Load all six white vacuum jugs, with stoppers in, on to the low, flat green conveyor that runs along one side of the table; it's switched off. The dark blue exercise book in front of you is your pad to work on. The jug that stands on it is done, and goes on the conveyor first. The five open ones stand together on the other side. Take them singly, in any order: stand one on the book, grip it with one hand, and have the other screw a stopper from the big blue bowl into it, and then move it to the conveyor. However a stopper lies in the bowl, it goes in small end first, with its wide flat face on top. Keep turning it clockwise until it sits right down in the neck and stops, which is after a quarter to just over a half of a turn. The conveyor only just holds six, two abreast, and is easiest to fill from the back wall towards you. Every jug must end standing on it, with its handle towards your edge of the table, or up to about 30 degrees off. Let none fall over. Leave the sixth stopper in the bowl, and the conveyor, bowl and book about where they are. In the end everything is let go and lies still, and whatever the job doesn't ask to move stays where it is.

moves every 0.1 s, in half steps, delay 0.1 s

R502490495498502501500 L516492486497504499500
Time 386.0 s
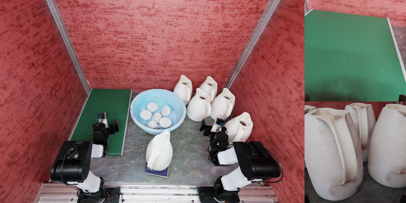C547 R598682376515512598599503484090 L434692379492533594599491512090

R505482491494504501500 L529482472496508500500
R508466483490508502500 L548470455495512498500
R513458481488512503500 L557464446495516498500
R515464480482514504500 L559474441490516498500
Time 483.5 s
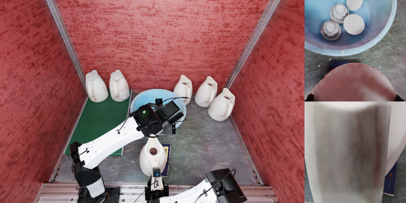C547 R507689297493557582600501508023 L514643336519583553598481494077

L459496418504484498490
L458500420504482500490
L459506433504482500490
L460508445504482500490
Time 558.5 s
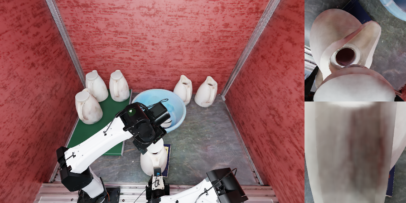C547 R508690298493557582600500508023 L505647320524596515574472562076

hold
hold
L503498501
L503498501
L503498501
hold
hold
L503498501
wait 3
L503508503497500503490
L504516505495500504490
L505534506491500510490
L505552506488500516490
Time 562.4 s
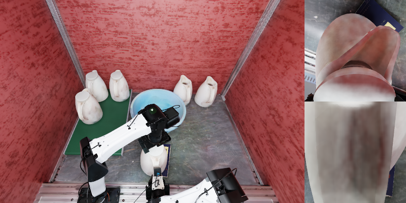C547 R508690298493557582600500508023 L507660322504600503591495542076

L504532500496560511490
L504532498496546511490
L504532498494530511490
L504530500495518509490
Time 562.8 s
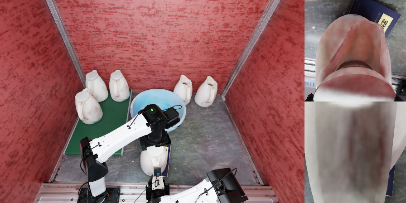C547 R508690298493557582600500508023 L507660322504600503598496521076

L503530501495510509490
L504530498495506509490
L504530498495504509490
L502528499495502509490
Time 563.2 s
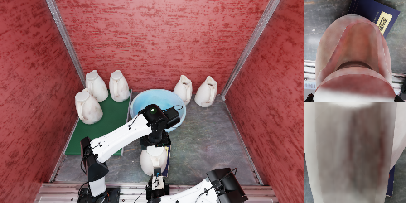C547 R508690298493558582600500508023 L507660322503600503598496517076

L502528499494502507490
L502528499494500507490
L502528499494500507490
L502528499494500507490
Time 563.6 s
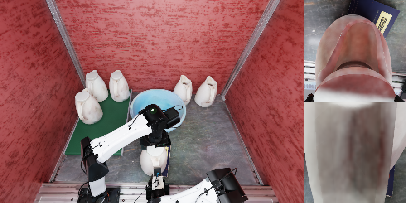C547 R508690298493558582600500508023 L507661322503600503599496516076

L502528499494500507490
L502528499494498507490
L502528499494498507490
L502528499494498507490
L502528499495514509490
L502528499495528509490
L502528499495542509490
L502526499495548509490
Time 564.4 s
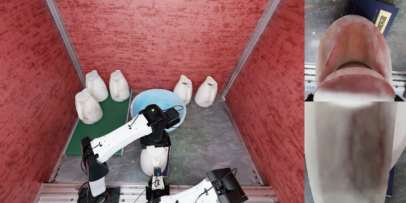C547 R508690298493558582600500508023 L507661322503600503600497507076

L502526499495552509490
L502526499495554509490
L502526499495556509490
L502526499495558509490
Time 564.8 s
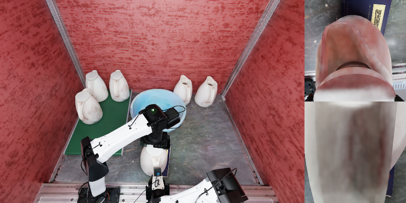C547 R508690298493558582600500508023 L507661322504600503599497483076

L502526499495542509490
L502526499495528509490
L502526499495516509490
L499518498496510506490
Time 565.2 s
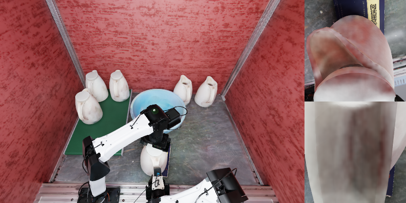C547 R508690298493558582600500508023 L508662322502600502595499467076

L499518498495506504490
L499518498495504504490
L499518498495502504490
L499518498495502504490
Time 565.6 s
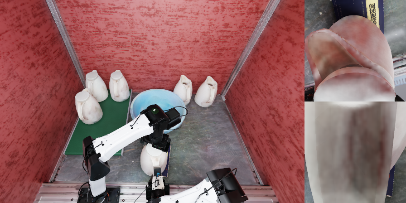C547 R508690298493558582600500508023 L508662322502600502594499466076

L499518498495502504490
L499518498495502504490
L499518498495500504490
L499518498495500504490
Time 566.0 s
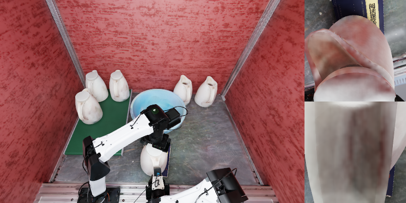C547 R508690298493558582600500508023 L508662322502600502594499465076

L499518498
L499512498497500503490
L499506498498500501490
L499506498500528500490
L499506498501554502490
L499506498501578502490
L499506498502588504490
L499506498502594504490
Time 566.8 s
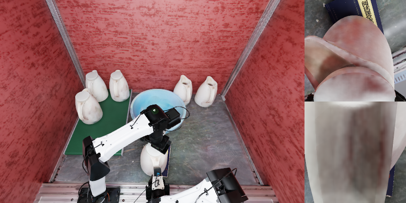C547 R508690298493558581600500508023 L508662322503600502580499440076

L497506499502596504490
L497506499502598504490
L497506499502600504490
L497506499503600503490
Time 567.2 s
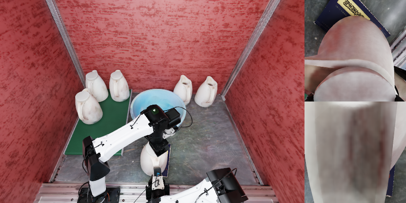C547 R508690298493558581600500508023 L509662322504600501545500411076

L496506502504600505490
L496506502502572504490
L496506502502546504490
L496504502502528504490
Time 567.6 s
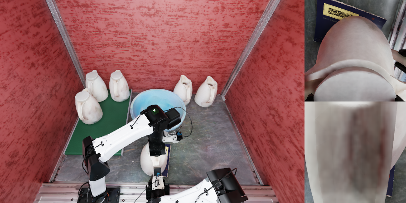C547 R508690298494558581600500508023 L509662321504600501511500401076

L496504502502518504490
L496506502502514504490
L496504502502512504490
L496504502502508504490
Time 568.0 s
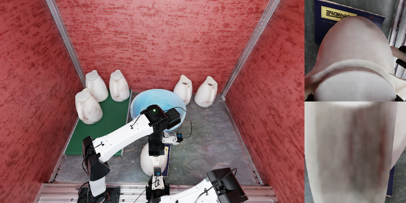C547 R508690298494558581600500508023 L509662321504600500505500400076

L496504502502506504490
L496504502
L496504502
L496504502
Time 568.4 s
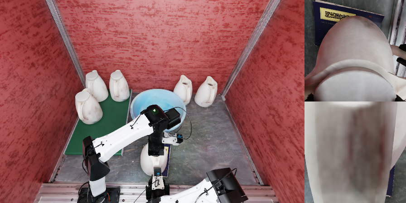C547 R508690298494558581600500508023 L509662321504600500502500400076

L496504502
L496504502
L496504502502520504490
L496504502503542503490
L496504502503562503490
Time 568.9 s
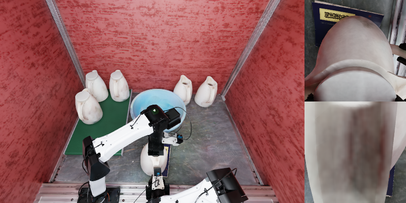C547 R508690298494558581600500508023 L509662321504600500496500400076

L496504502503572503490
L495504502504560505490
L492504501502550505490
L487504501503538507490
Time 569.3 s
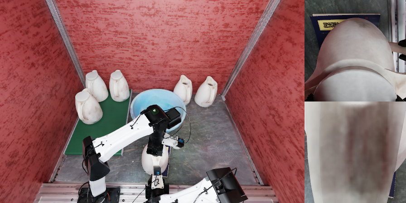C547 R508690299494558581600501507024 L511662322507600500480502402076

R504500498 L483504501502532510490
R505500498 L481504502502530510490
R505500498 L480504500503528512490
R505500498 L478504501503528512490
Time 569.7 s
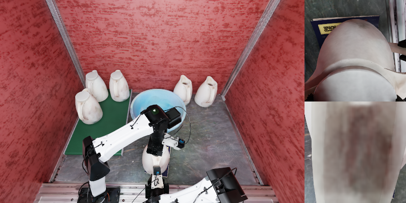C547 R508690299494558581600501507024 L512662322508600500477502403076

R505500498 L478504501503526512490
R505500498 L478504501503526512490
R505500498 L478504501503526512490
R505500498 L478504501503526512490
R505500498 L478504501503526512490
R505500498 L478504501503524512490
R505500498 L478504501503534512490
R505500498 L478504501505542511490
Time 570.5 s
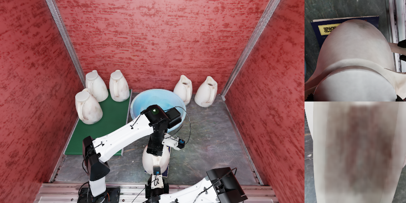C547 R507690299494558581600501508024 L512662322509600500476502403076

R505500498 L477504502506550513490
R505500498 L475504502506556513490
R506500495 L472504501505550515490
R506500495 L468504501505542517490
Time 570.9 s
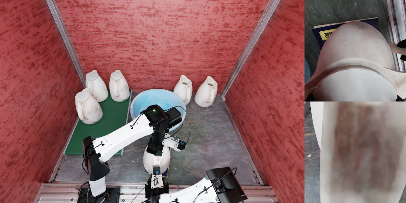C547 R507690299494558581600500508024 L513662321512599500466504406077

R506500495 L465504500506536519490
R506500493 L463504501506532519490
R506500493 L461504502506528519490
R506500495 L460504503504526520490
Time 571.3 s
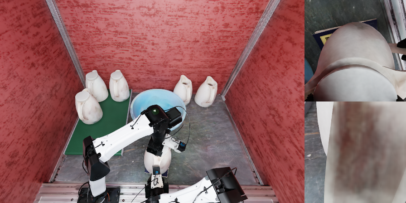C547 R507690299494558581600499509024 L514662321512599499462504408077

R506500495 L460504503504526520490
R506500495 L460504503504526520490
R506500495 L460504503505524522490
R506500495 L458504503505524522490
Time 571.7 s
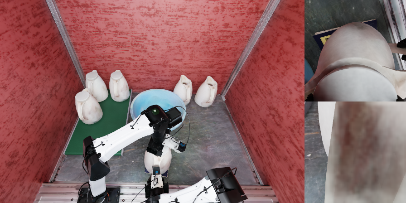C547 R507690299494558581600498509024 L514662321513599499461504408077

R506500495 L458504503505524522490
R506500495 L458504503505524522490
R506500495 L458504503505522522490
R506500495 L500500500500500500490
R506500495
R506500495
R506500495 L495500498
R505500496 L495500498
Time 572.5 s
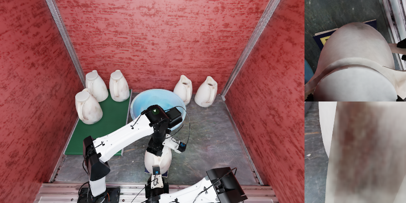C547 R508690299494558581600498509024 L515662321513599498460504408077

L492500501
L490500502
L491500504
L489500505
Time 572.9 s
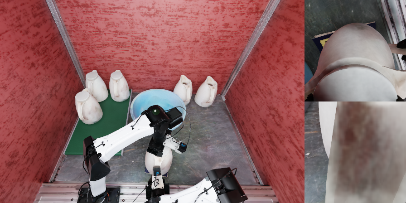C547 R508690298494558581600498508024 L515662320514599498460504408077

R497500503501500502490 L489500505502504504490
R494500505500498500490 L489500505504508505490
R494500505 L491500504504508505514
R494500505 L491500504504508505514
R494500505 L489500505503508503512
R491502504 L497492497
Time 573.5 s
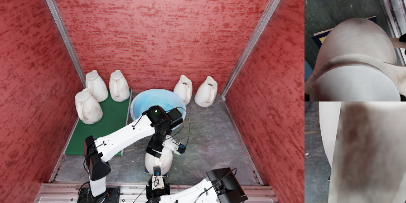C547 R509690298495557582600497509024 L514663321510599499454504411089

R490502502 L497492497497494497500
R489502500 L498490496497492497500
R491498495499498503540 L500470496500492491500
R492496492499498503540 L503450497502494486500
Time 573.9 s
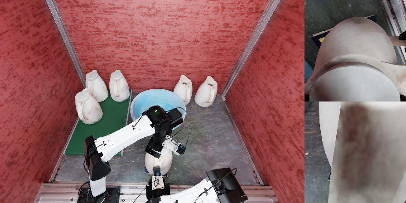C547 R508690298494558581600498509031 L514663321510600500453504412089

R495494494498498501536 L506420495508490474500
R498494496501498497507 L508394492514486463500
R499494498 L505404491513486466500
R502484479 L499418478511472466500
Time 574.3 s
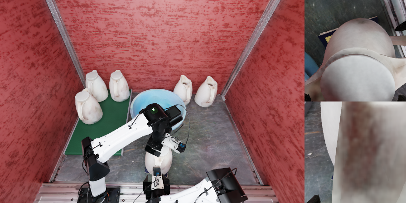C547 R508690298493558581600500508067 L514655321517598504457511411089

R503474462 L500438471506460469500
R504478435496492495500 L502458466502454471500
R513494420494488492500 L504468470500452471500
R521512423492488488500 L506472480500454471500
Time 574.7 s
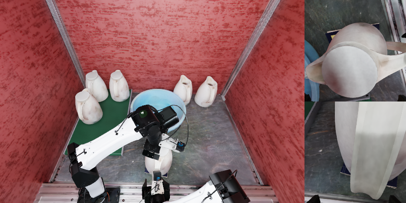C547 R506686289486558580599506513067 L511651316523597510472517405089

R528530424490488487500 L508472483500456471500
R528542426485488487500 L510472483500456470500
R530552425485486487500 L509472481500456470500
R539560426483484486500 L508472479500456470500
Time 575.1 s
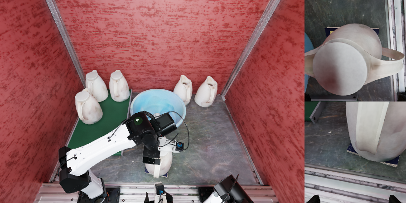C547 R508688277478561576597508521067 L510652313526595514490517402089

R546564427478482486500 L506472480500454470500
R549560432476482486500 L507474482498456470500
R555540456468482488500 L506476480496450467500
R558520478462482488500 L505478476497446464500
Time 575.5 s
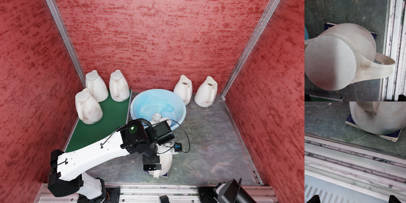C547 R515697267473568568595507531067 L509652309528594519509517402089

R557498514462486488500 L502476475499446463500
R549486537466490489500 L504474481499448463500
R542486551474492485500 L508472488500450465500
R543488557479494483500 L509476490498452466500
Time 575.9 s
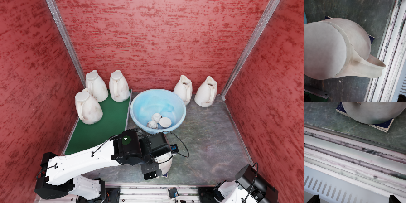C547 R523693273470578555594515531067 L507653304531591525530516406089

R546490558482492484500 L508478488498454466500
R546490558485492485500 L506478489500454465500
R550490559485492487500 L506478489500454465500
R550492559487492486500 L509480491499454463500
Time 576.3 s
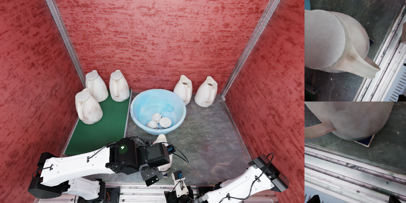C547 R529689285471582550595517527067 L506654300533589531547514413089

R554496557489492485500 L510482493499454463500
R557498555490492487500 L511484495499454463500
R558500553492492488500 L511486495499454463500
R560500552492492488500 L511488495498456461500
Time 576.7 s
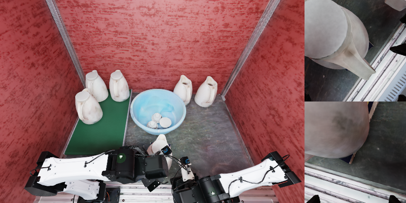C547 R537686297473583548596519521067 L505657298534586538562510422089

R559500550493492490500 L510490498496456462500
R559502550495492489500 L513492499496456462500
R558504547496490491500 L515492500496456462500
R551500550500490489500 L514496498498456461479
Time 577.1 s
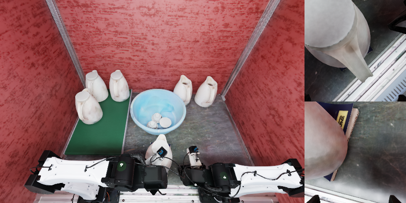C547 R548684309475583550597521515067 L505660296534583544575504433089

R544496550500488491500 L515498500497454460479
R533492549503488492500 L515498500497456460488
R518488555503486492500 L516498502497458460500
R503484562505484491500 L518498501497458460500
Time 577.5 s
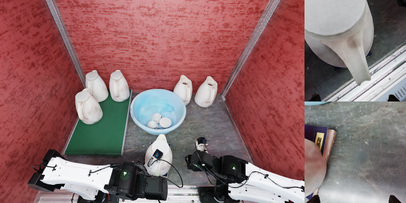C547 R558682319480582554598518508067 L505665295534580550585497447068

R493478569506482493500 L516498502496460462500
R480468574506480495500 L517494503496466467500
R470456581509480500500 L517492503498472470500
R465452588512480501500 L515492504498478475500
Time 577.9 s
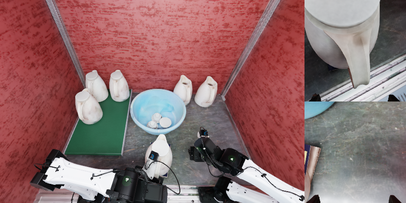C547 R562681331488582555599511505067 L506667295534577554591488459068

R466454592512480501500 L514488502499484478500
R467456593510480502500 L512486503499488483500
R470454594512482503500 L512484501500492485500
R471454596512482503500 L510484502501492487500
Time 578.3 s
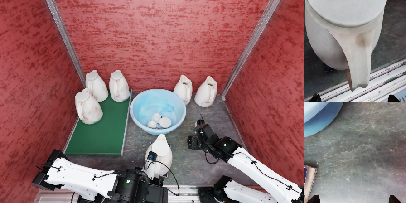C547 R563678344492582556600507505067 L506668295534576555592485463068

R472458600512482503500 L510484502501494487500
R474462599511482504500 L510484502499494487500
R477464602511482504500 L508486503500496489500
R479464601511482504500 L505488502499498492500
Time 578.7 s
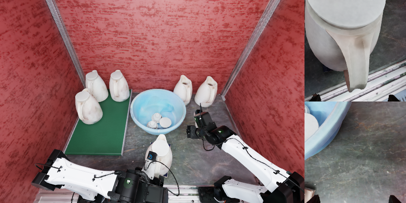C547 R563675358493582557600504505067 L507667295536575556592482465068

R480466603512484503500 L503490501499498494500
R481468605512484503500 L501490502
R483472604512482503500 L500492500
R487474604511484504500 L500494500
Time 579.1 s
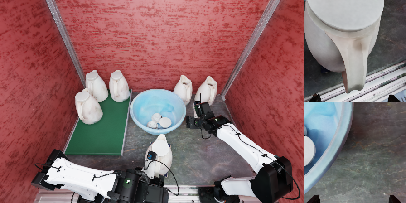C547 R564673372495581559600503506067 L507666295537574556592480466068

R488474602511484504500 L500496500
R487476593511484504500
R484478582511482504500
R483482569509482505500
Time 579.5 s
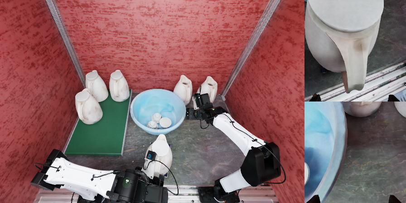C547 R566672384495580560600502506067 L507666295537574556592480466068

R483484560508484503500
R482484554508486503500
R484486549509486505500
R485486544507486506500
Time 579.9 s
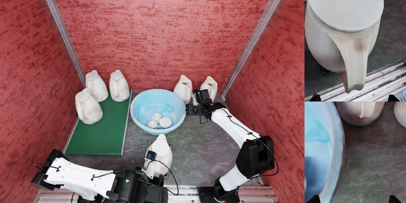C547 R567672390495579561600501508067 L507666295537574556592480466068

R486488541507486506500
R483488540507486506500
R482488539507486506500
R484488538507488506500
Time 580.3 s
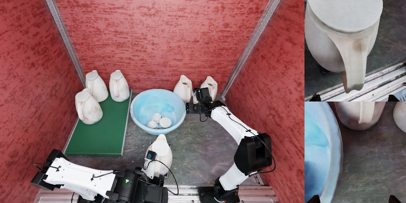C547 R567672393494579561600501508067 L507666295537574556592479466068

R482488534507488506500
R482490528506488504500
R480490524506488504500
R482490523506488504500
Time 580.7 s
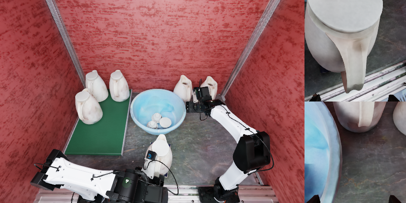C547 R567672394494579561600501508067 L507666295537574556592479466068

R482490523507488506500
R482490523507488506500
R485490520506490504500
R489492514503492503500
R492494508503496503500
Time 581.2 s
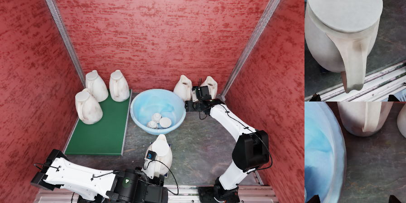C547 R566671397491578562599502512067 L507666295537574556592479466068

hold
hold
R503504497
R503504497
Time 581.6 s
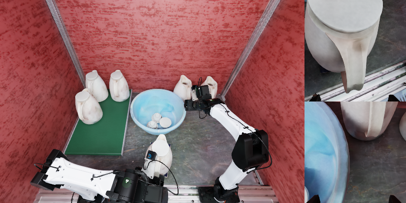C547 R565670398489577563599503514067 L507666295537574556592479466068

R503504497
R502506495
R502506495
R502504495
R500504496
R501502497
hold
